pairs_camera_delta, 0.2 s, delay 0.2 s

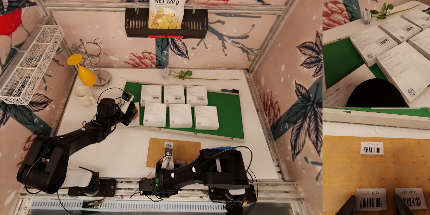R 34 262 857, 9 -25 96, 99 6 -8, 54. L -144 9 897, 50 -31 81, 81 50 -31, 42. Camera 886, 1 -54 -84

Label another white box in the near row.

R: position x=-4 y=+3 z=+4 rotation rx=+0.0 ry=-1.1 rz=+0.7 grip=-1 | L: position x=+3 y=-33 z=-26 rotation rx=+6.5 ry=+1.6 rz=-0.9 grip=-42
